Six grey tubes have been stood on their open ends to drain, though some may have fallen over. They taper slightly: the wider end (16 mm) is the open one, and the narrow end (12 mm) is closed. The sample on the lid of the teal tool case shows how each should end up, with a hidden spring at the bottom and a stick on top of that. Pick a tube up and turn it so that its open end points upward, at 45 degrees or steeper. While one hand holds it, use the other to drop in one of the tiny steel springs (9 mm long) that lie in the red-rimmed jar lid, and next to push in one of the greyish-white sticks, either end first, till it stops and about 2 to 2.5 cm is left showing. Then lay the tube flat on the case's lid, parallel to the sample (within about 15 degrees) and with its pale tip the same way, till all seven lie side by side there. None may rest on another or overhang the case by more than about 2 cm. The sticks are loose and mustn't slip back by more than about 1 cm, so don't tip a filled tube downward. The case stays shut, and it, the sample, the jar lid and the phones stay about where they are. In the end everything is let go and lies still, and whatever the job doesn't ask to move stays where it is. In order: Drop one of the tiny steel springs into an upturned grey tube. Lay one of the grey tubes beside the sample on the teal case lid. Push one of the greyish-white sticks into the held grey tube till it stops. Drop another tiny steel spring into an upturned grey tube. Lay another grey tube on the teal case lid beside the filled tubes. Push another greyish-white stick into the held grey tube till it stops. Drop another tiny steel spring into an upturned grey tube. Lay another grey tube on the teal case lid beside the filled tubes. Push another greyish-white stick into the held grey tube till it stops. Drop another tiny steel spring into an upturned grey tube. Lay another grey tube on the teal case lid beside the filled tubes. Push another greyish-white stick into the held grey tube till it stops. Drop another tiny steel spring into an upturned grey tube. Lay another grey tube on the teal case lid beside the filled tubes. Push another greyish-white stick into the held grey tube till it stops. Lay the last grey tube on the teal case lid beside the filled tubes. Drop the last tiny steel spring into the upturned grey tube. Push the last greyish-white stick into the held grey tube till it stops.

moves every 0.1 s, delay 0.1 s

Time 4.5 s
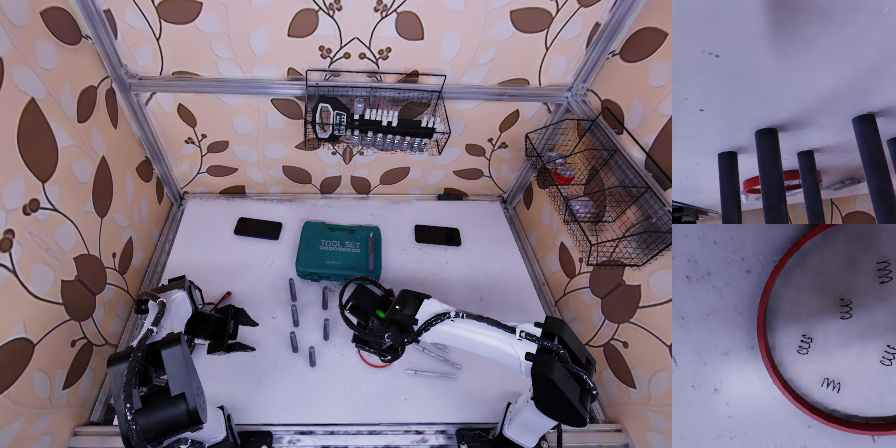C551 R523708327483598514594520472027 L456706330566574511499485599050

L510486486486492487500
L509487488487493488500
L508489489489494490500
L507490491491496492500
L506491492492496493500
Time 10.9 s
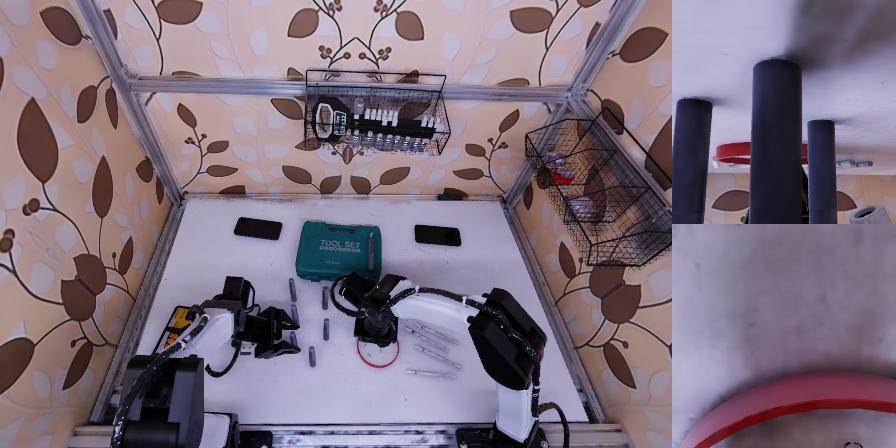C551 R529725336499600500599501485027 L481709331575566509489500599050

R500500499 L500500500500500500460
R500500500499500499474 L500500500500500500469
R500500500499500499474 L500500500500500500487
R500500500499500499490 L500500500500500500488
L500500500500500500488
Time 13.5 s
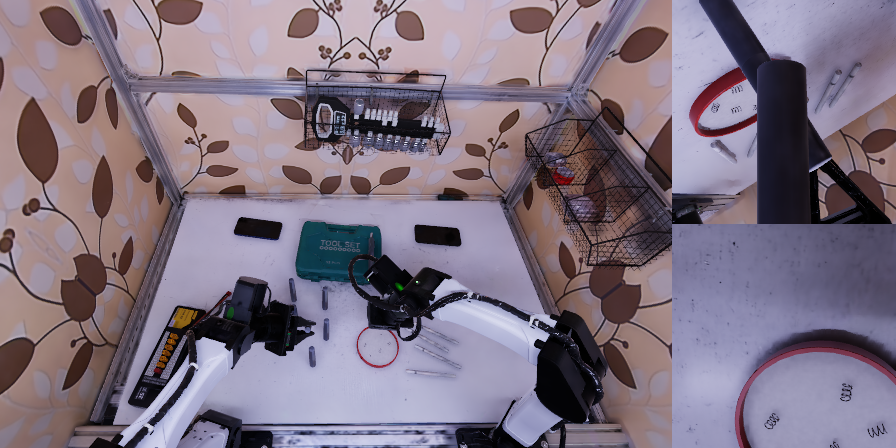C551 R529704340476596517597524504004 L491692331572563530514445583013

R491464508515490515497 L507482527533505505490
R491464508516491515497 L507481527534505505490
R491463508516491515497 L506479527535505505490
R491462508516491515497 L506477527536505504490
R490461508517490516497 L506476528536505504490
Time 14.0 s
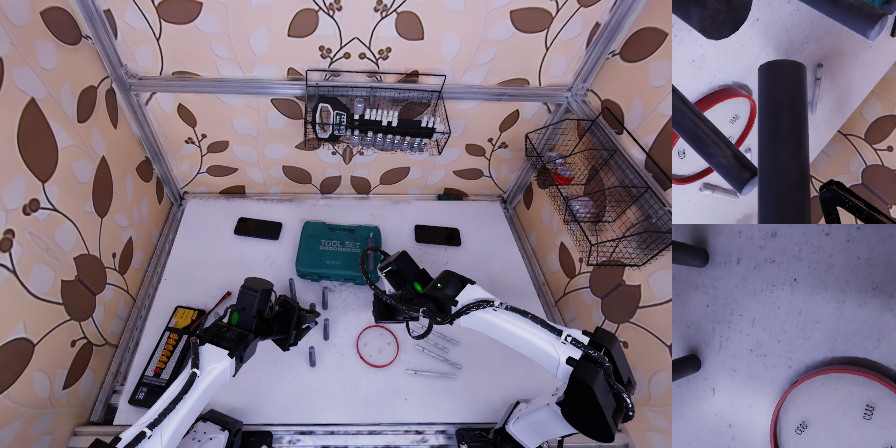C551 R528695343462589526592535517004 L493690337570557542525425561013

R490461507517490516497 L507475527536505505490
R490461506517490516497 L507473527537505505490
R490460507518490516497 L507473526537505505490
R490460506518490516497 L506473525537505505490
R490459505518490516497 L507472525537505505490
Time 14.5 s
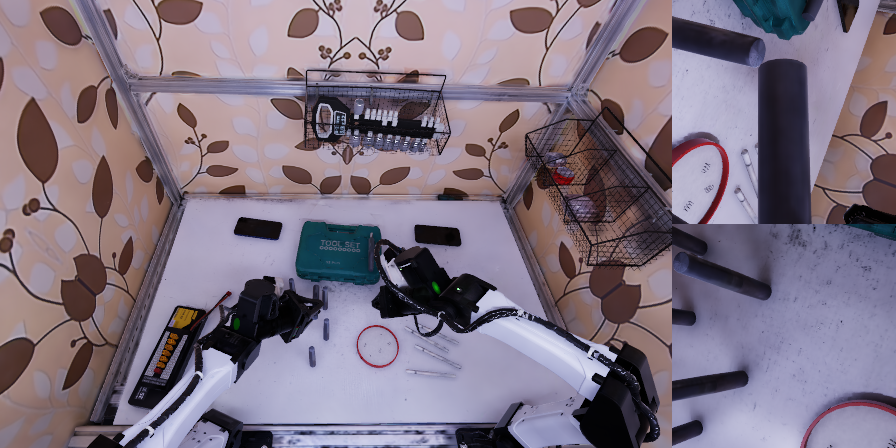C551 R527686345448579533585543531004 L494687343570547554535412531013

R490458505518490517497 L507471524537505505490
R490457504519490517497 L508471522537504505490
R490457503519490517497 L508469521537504505490
R490456502520490517497 L508468520538504505490
R490455502520490517497 L507466519538504505490
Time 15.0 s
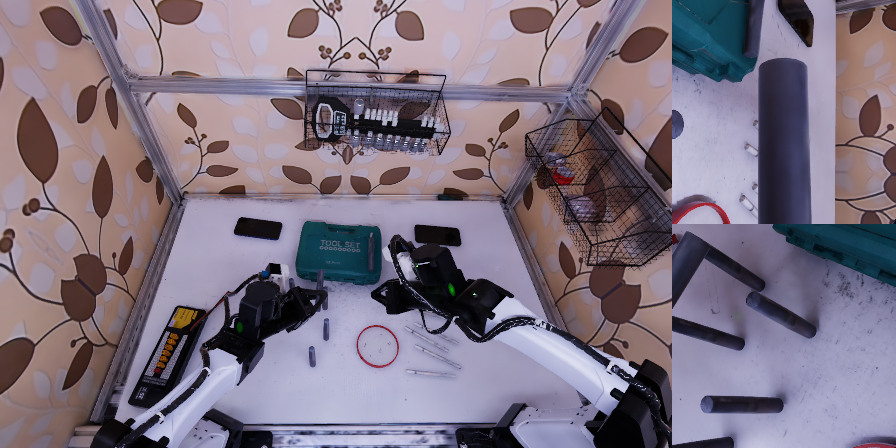C551 R525678346434566537575549545004 L496684349571534562544410499013

R491454502520490517497 L507466517538503505490
R492453501520490517497 L507464515538503504490
R492453500521490517497 L507464514539503504490
R493453498521490517497 L507464513539503504490
R493453497521490517497 L507463511539503505490
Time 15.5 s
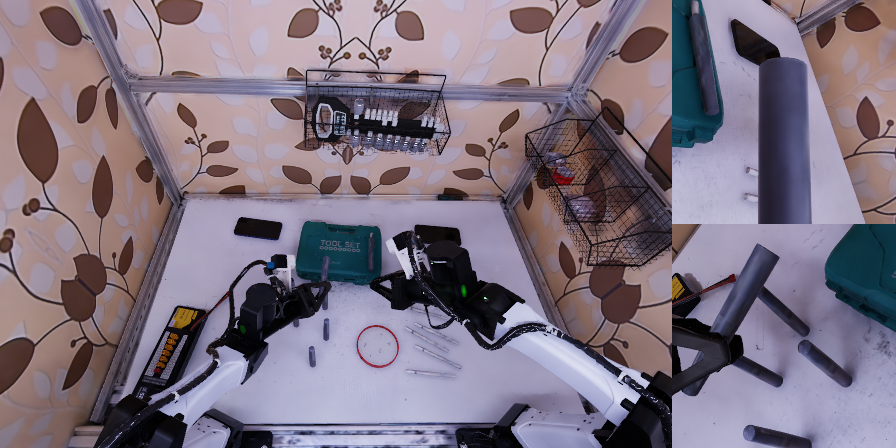C551 R524669348423550539563551559004 L498680353572520566551420468013

R494452496521490517497 L507461509539503504490
R495451495521490517497 L507460507539503504490
R495450494522490517497 L507462505539503504490
R496450493522490517497 L507463503539503504490
R497450492522490516497 L508463501539504504490
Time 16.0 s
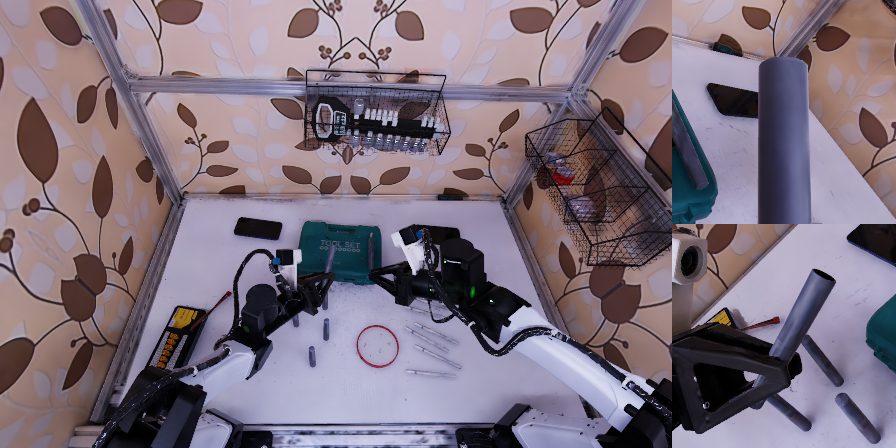C551 R522661349413533537550550571004 L500675357574504567556441442013

R498450490522490516497 L508463498539504504490
R499450489523490516497 L508463497539504504490
R500451488523490516497 L508463496539504504490
R501452487522491515497 L507464496538504504490
R502458488519493513497 L506466496532503502490
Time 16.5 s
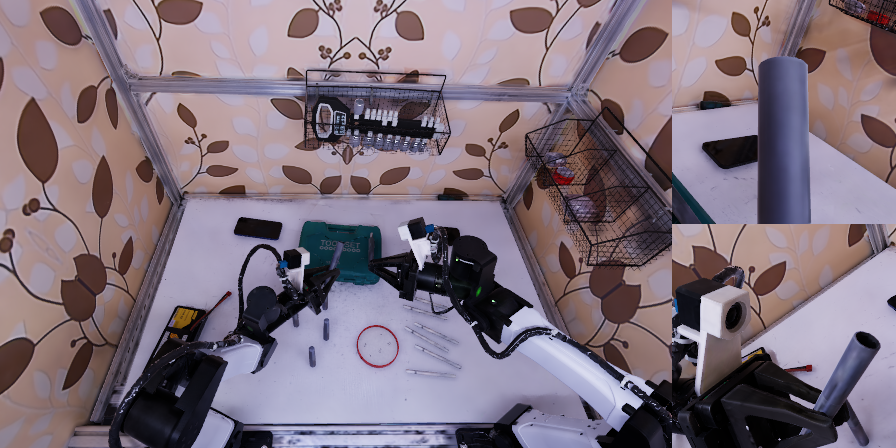C551 R521652349407517533538544581004 L503671359577491563557465425013

R500467492516495510497 L505466496527503500490
R498476496512496508497 L504467496523502499490
R497481499510497506497 L503470497520502498490
R496485501508498505497 L503474497518501498490
R497484502508499505497 L502477498517501499490
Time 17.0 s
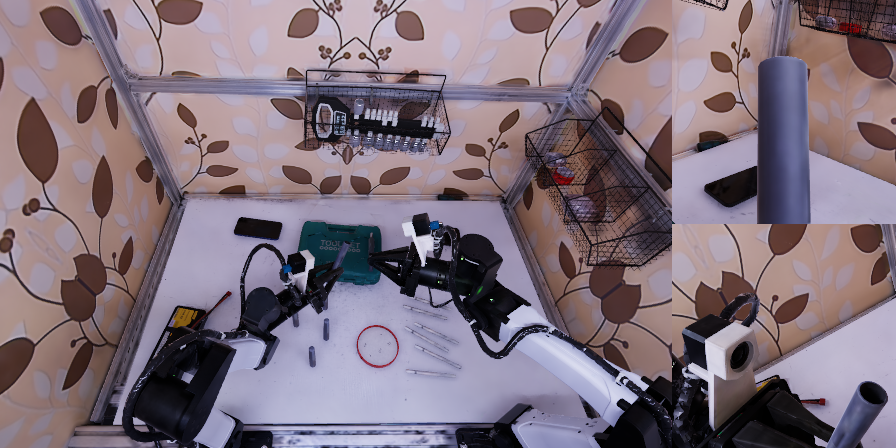C551 R520647349405507530530539587004 L505667358580482557555486418013

R497480502508499505497 L502478498516501499490
R497478502509499506497 L502478499516501498490
R498476500509499506498 L502479499513501498490
R500473498509499506498 L501480499511501498490
R501472496509499506498 L500480499510501497490
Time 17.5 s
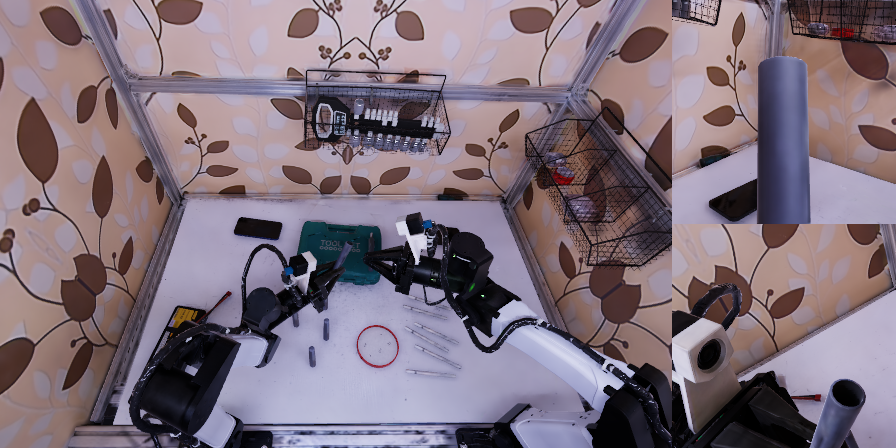C551 R518650351405508529530539587004 L505666358581479555555493417013

R501472495509499506498 L500480499510500497490
R501473495509499506498 L500480499510500497490
R501474495509499506498 L499484499508500497490
R501476495508499505498 L499489499505500498490
R502480496506499504498 L499495500
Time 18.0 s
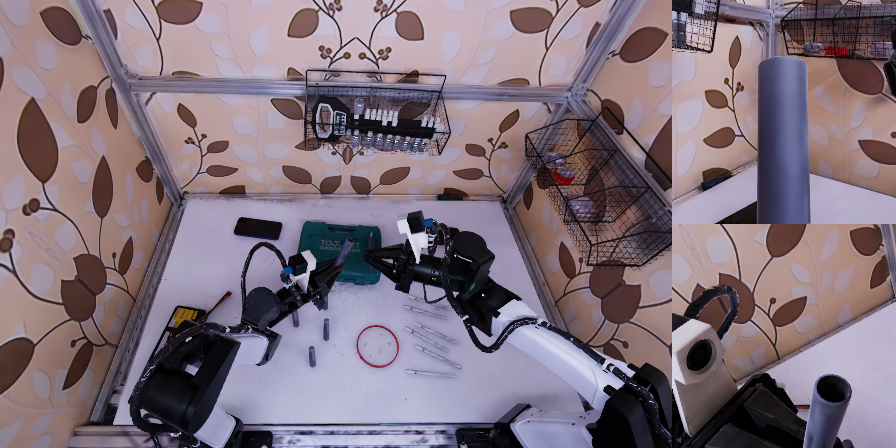C551 R518648351405506529529538588004 L506662357581474553554498416013

R502486496504500503498
R501492497
R501498499 L500502501
R500503500 L500502501
R500505501 L499502501
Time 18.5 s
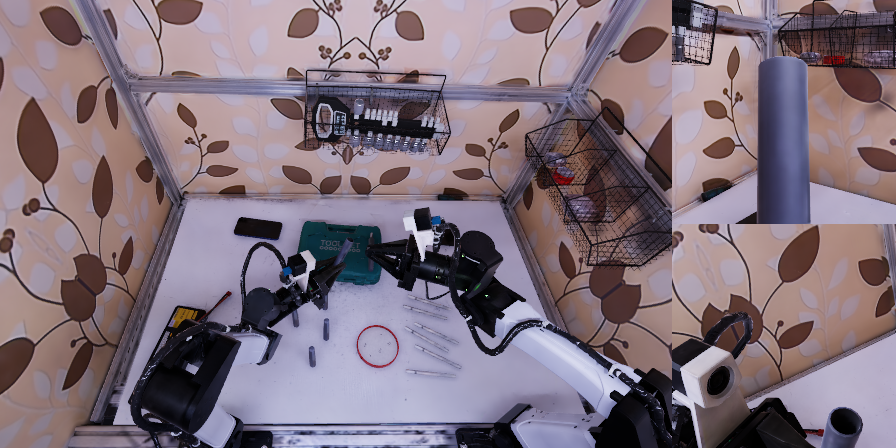C551 R518641350404499529527533591004 L506660357581472552554499416013

R500505501 L500502501
R500505501 L500502501
R500505501 L500502501
R500504500 L500502501
R500505500
R500504500
R500504500
R500504500
R500504500
R500503500
R500502501
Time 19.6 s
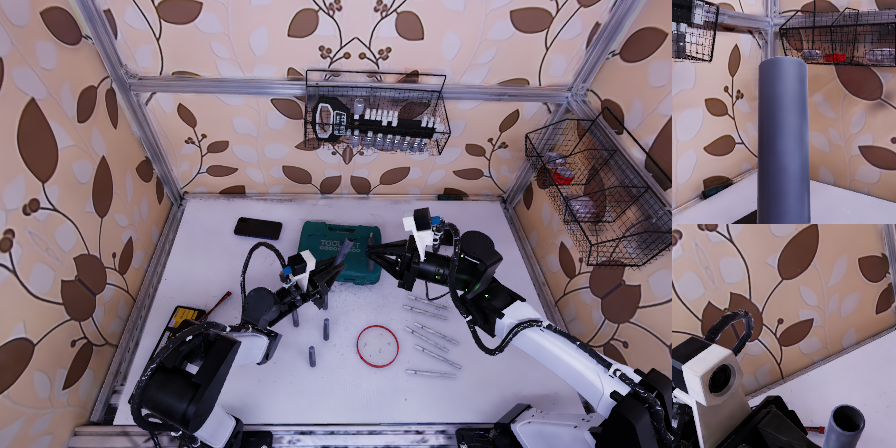C551 R518642350404500529527533590004 L506661357581473552554499416013

R500502501
R500502500
R498498504 L501500503
R495494508 L503500506
R491493516 L502499505
R487491523 L501499502
R489493520
R490496518
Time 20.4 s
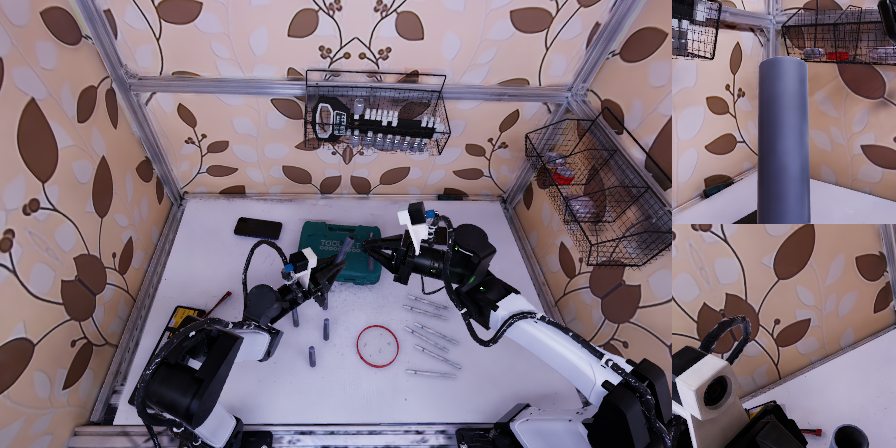C551 R516642354404501529527534590004 L506661359581473552554499416013

R491495516
R490494517
R491493515
R492494512503499501498
R494494510504500502498
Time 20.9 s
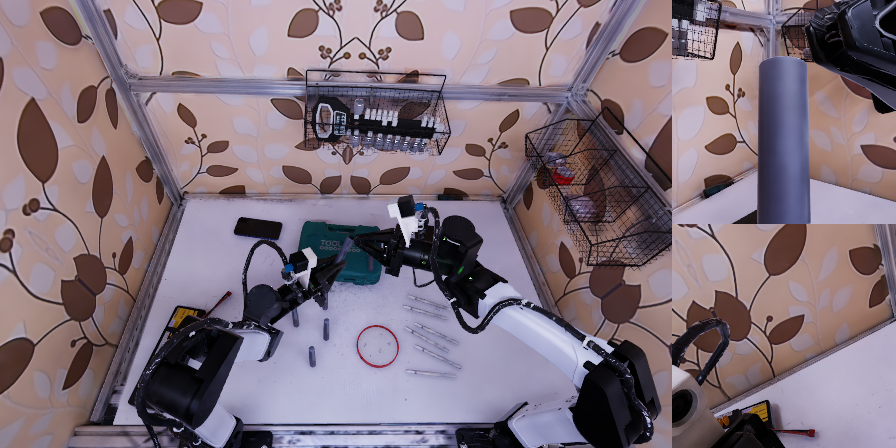C551 R513644359404503529528536589004 L506661359581473552554499416013

R494495509504500502498
R494496509504499502498
R494497510504500502498
R495497509503500502498
R496497507503499502498 L501498498
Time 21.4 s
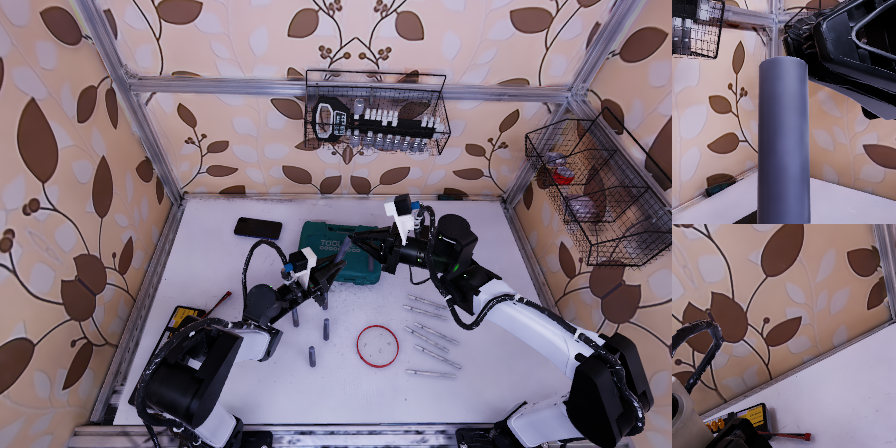C551 R512645361404502529528535589004 L506661359580473553555498416013

R496496506 L502498498
R496497505 L502498498
R497497505 L501498498
R497497504 L500498499
R498497504 L500498499
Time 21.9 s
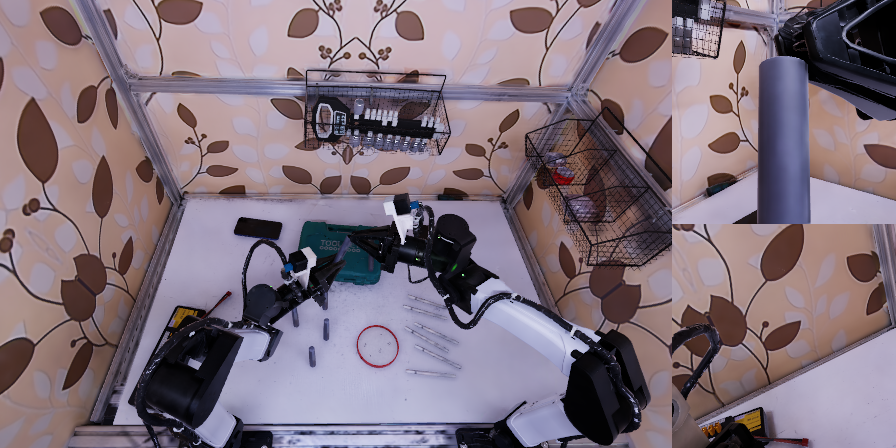C551 R511645361404501529527534590003 L506661359580473553555498416013

R499497502 L500498499
R499497502 L500498499
R500498501
R500498501
R501498500
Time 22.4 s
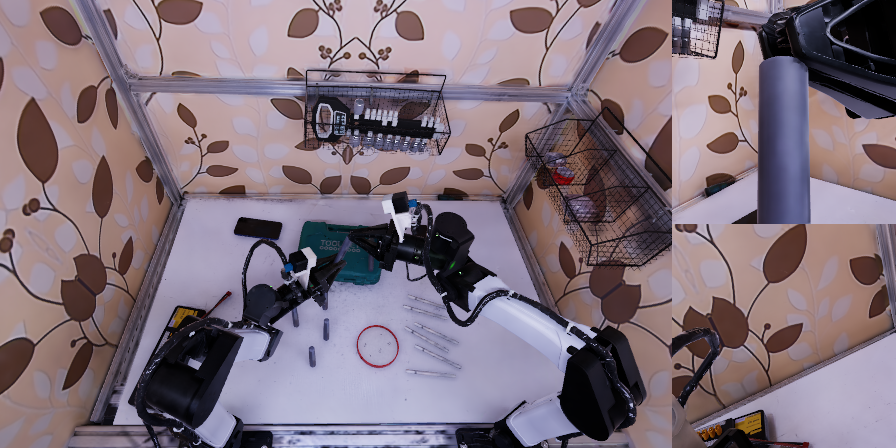C551 R510644362404501528526534590003 L506661359581473553554498416013

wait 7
R500496499 L500499499
R500494499 L500499498
R501494499
R501497498
L499502500
R501501498 L500503500
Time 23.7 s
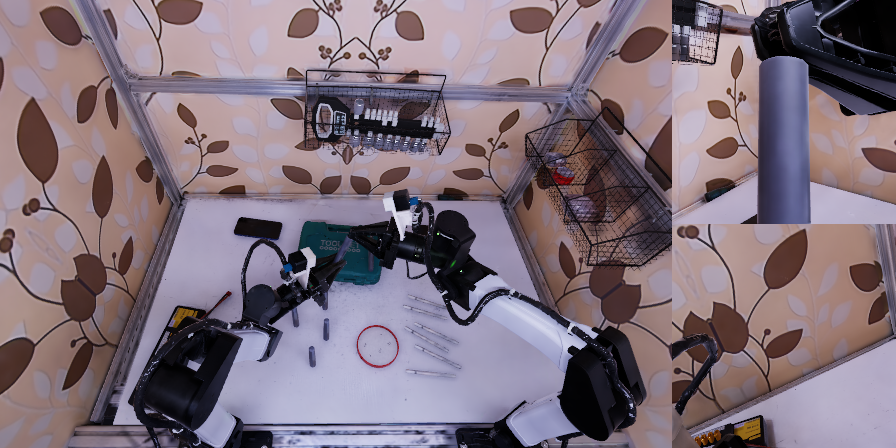C551 R511643363404500528526533591003 L506660359581472552554499416013

R501501498 L500503500
R501501498 L500503499
R501501498 L500503500
L500503500
L500503500
R501499498 L500503500
R501498498 L500503500
R500499499 L500503500
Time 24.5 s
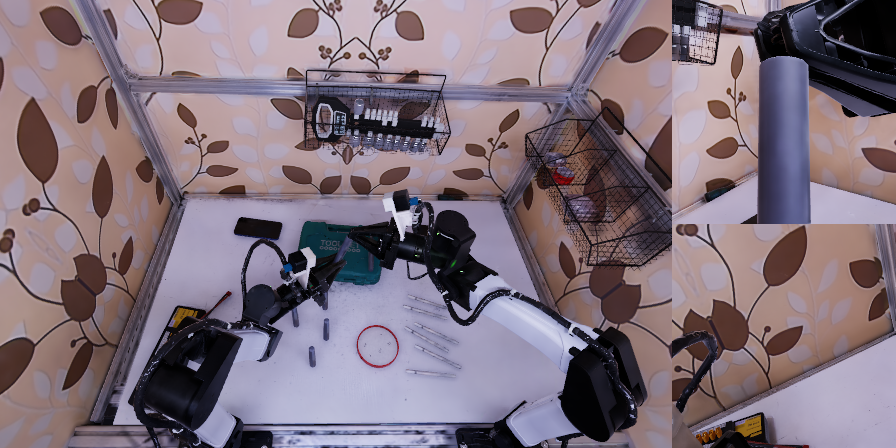C551 R511643362404500528526534590003 L506660359581472552554499416013

L500503500
L500502500
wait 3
R500501500499500499514
R499501500499500499511
R499501500500500500508
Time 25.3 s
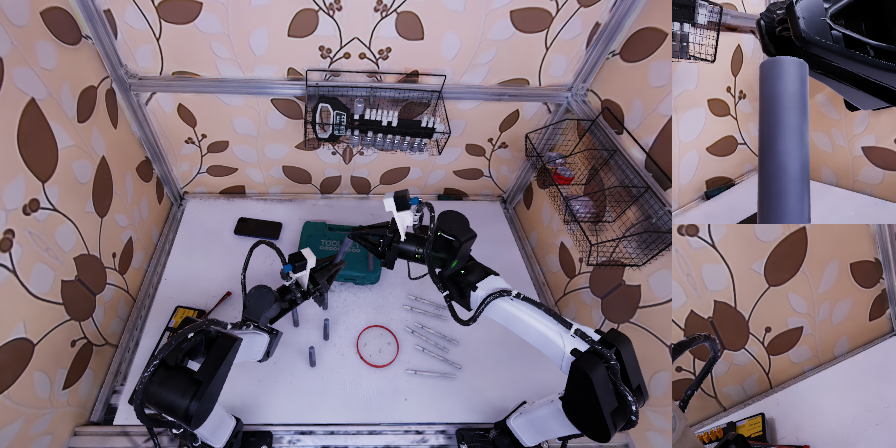C551 R511643362404501528526534590010 L506661359581473552554499416013

hold
R500498501
R500498501
R507497499
R513495498
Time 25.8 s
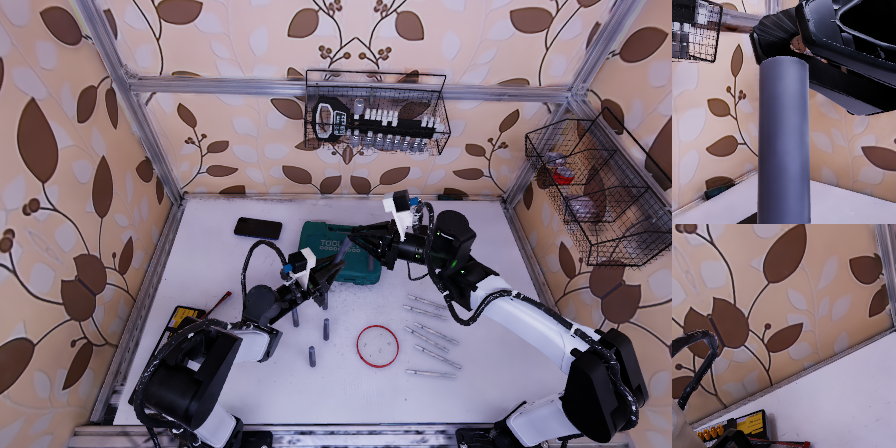C551 R511643362404501528527534590014 L506661359581473552554499416013

R519503494499501496500
R523513490497501490500
R520532485494500482500
R516549485491499477500
R514561485489499473500
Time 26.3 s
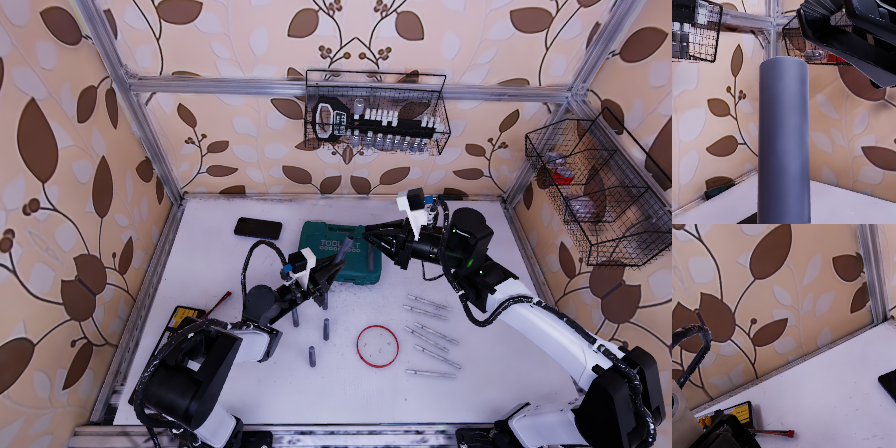C551 R518642361405507531532531589014 L506661359581473552554499416013

R515564486489499471500
R517560486490499470505
R519552486491499471505
R521547485492499471500
R522549485492499471500
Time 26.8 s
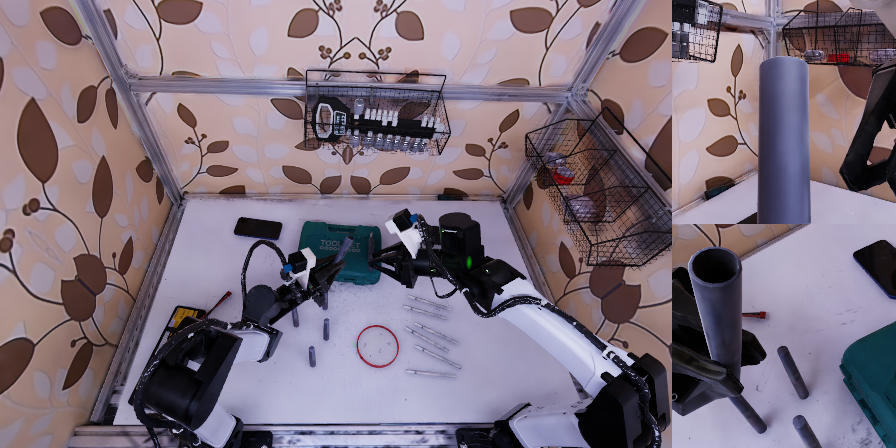C551 R524661356413540529542529586018 L506661359581473552554499416013

R524551485491498470500
R524552484490498470500
R524551484489497470500
R525550483488497470500
R527548483488496470505
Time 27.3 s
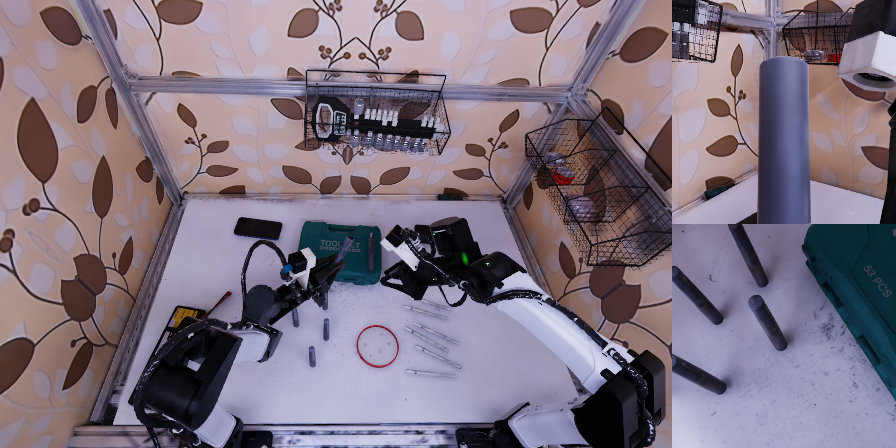C551 R532674353431568525551520584018 L506661359581473552554499416013

R529546483489496470505
R530543482489496471500
R531541482488496471500
R531539482488496471500
R531537483488496472500
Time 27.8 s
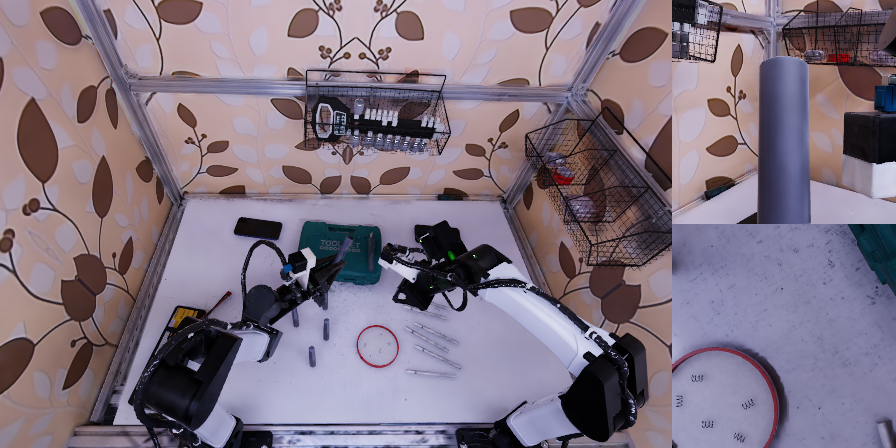C551 R542688350457589516554511583023 L506661359581473552554499416013

R524528484490496478500
R523524485490496480500
R520520487491496482500
R519520487491496483500
R517519487491496485500
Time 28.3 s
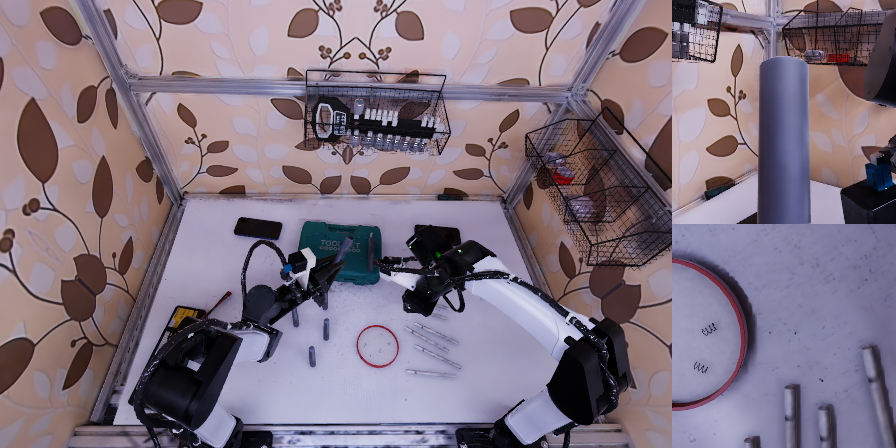C551 R549695348479597509554504584023 L506661359581473552554499416013

R516516487491497486500
R514514488492497488500
R512513488492497489500
R512513487492497489500
R512513487492497489500
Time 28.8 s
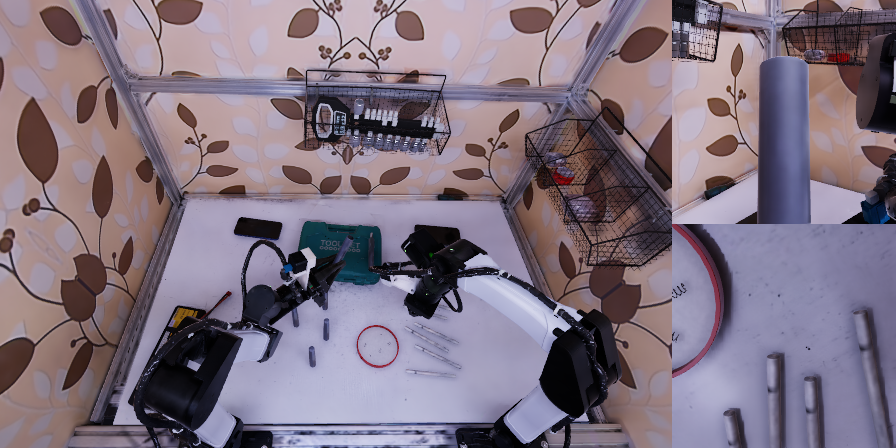C551 R553699347490599506554500584023 L506661359581473552554499416013

R511512488492497490500
R509510489493497492500
R507508489493497494500
R505506489493498495500
R504506489493498495500
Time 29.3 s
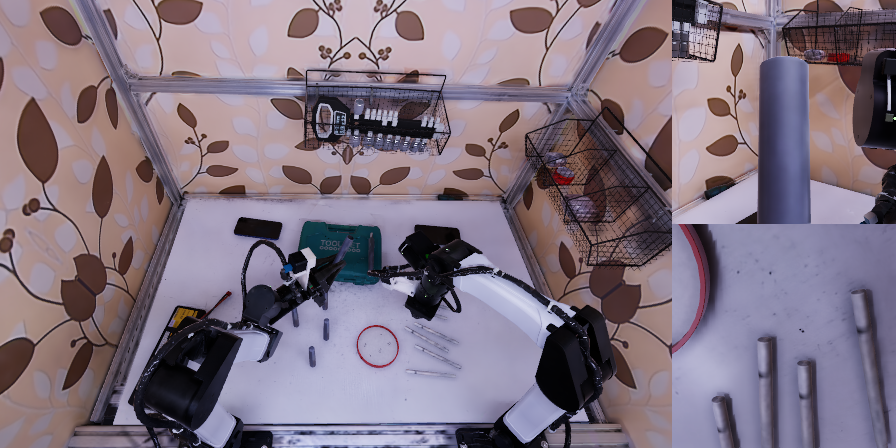C551 R555701347496600505553498585023 L506661359581473552554499416013

R504506489493498496500
R504507489494498496500
R504506490494498497500
R503504492496499498500
R502503495497499498500
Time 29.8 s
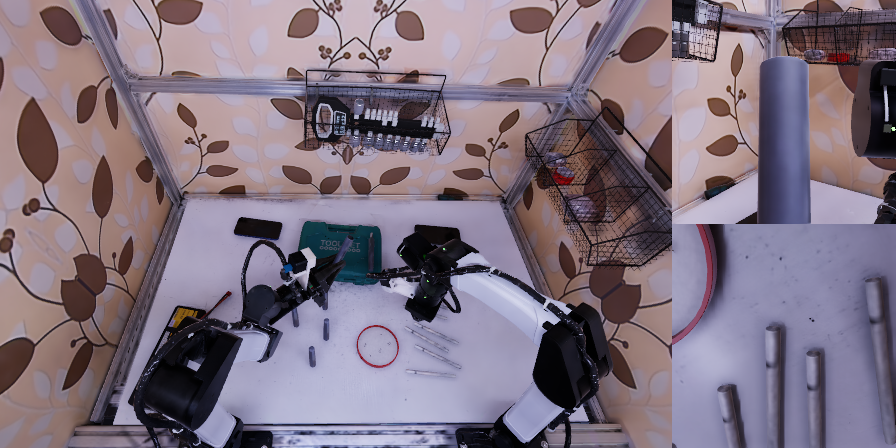C551 R556702345499600501552500585023 L506661359581473552554499416013

R501501497
hold
hold
hold
hold
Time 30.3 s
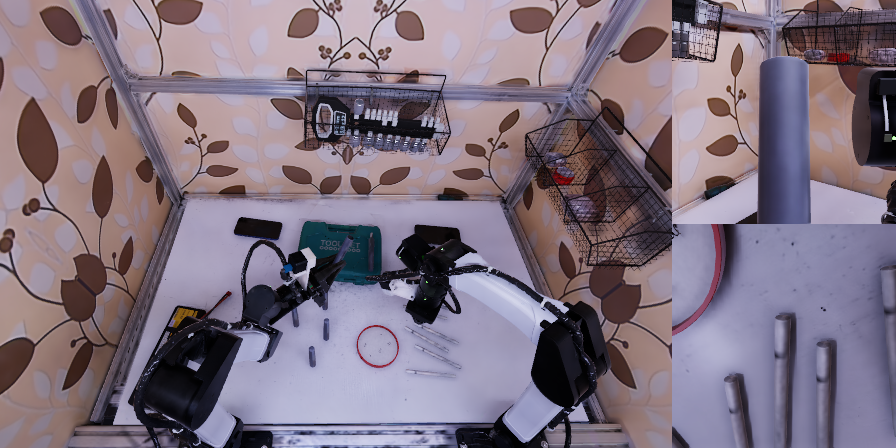C551 R557702344501600498551501586023 L506661359581473552554499416013

R496512503
R493524505
R490536507
R490541507
R490537508502502501500
R490529509503502502500
R492520508504503502500
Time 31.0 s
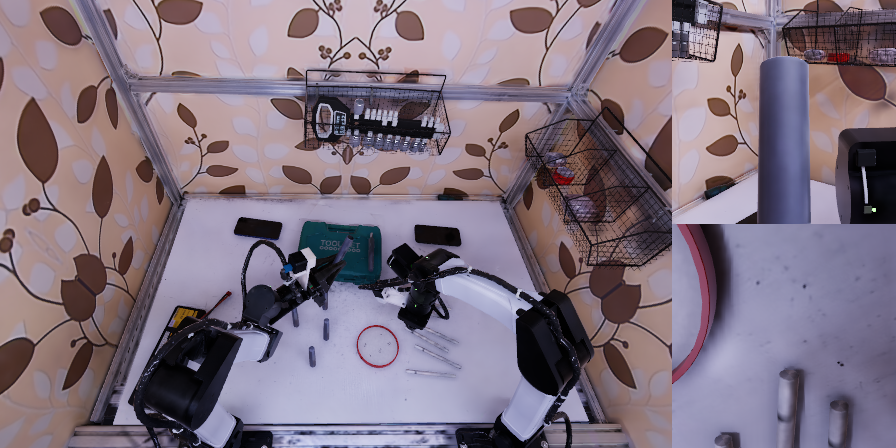C551 R554713344503600496550502587023 L506661359581473552554499416013

R493517507503503502500
R495517504502502502500
R497517503
R498517501
R498514501
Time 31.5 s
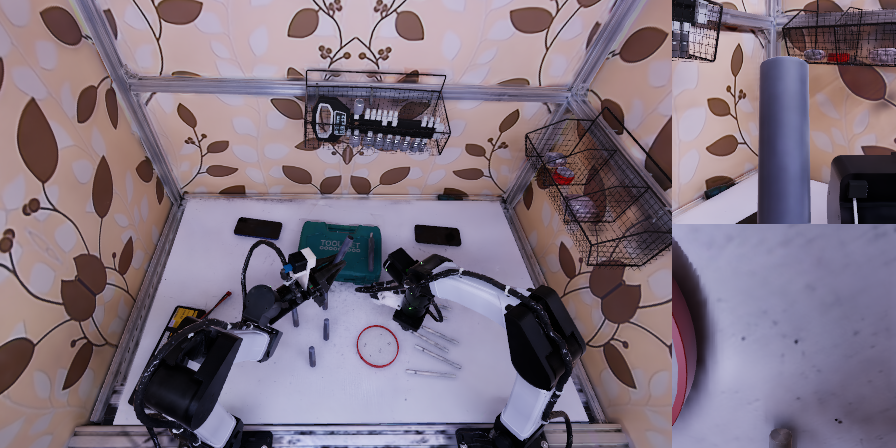C551 R552719346501600498551501586023 L506661359581473552554499416013

R498513501
R499514500
R499514499
R500512498
R499508499
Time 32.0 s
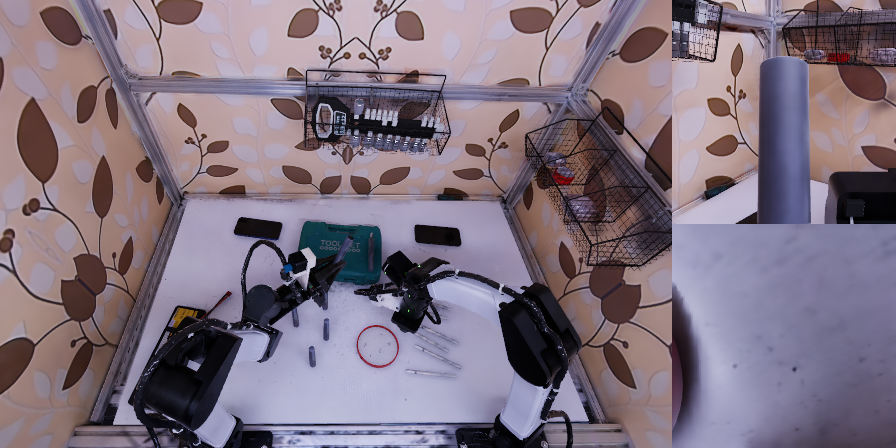C551 R552723347501600499551501586023 L506661359581473552554499416013

R499506499
R499505499
R500505499
R500505498
R500505498
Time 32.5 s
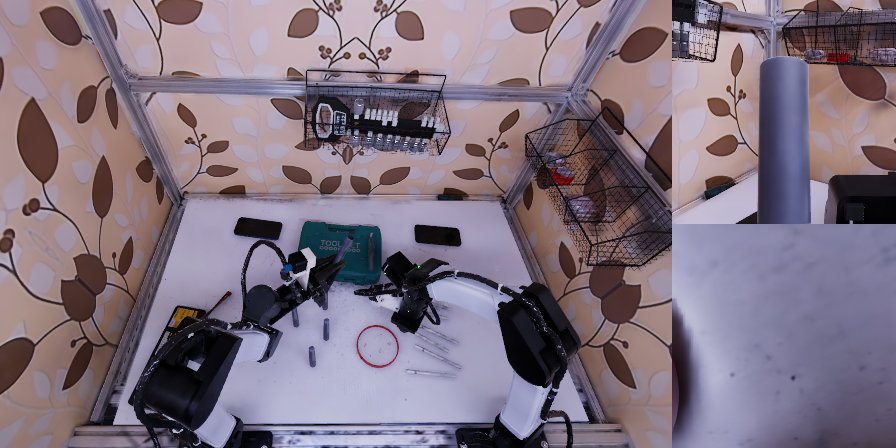C551 R552723347500600499551500586023 L506661359581473552554499416013

R500504498
hold
hold
R502500498
R505500496
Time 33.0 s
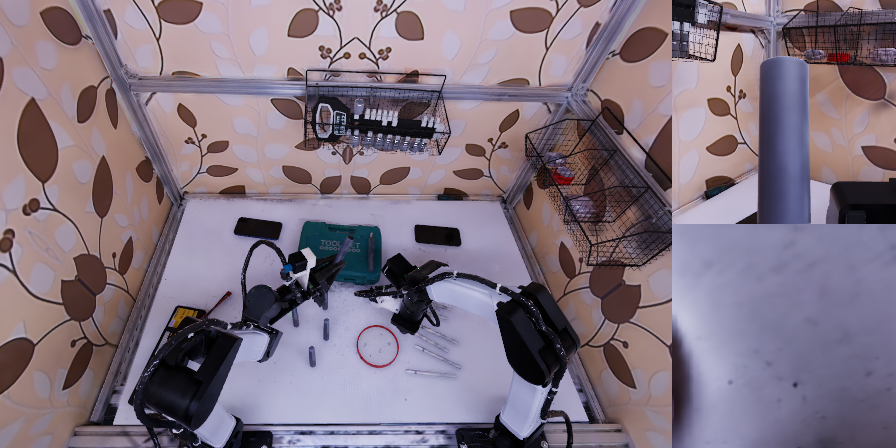C551 R552725347500600499552500586023 L506661359581473552554499416013

R505499497
R504497498
R506496498
R505496498
R505496498
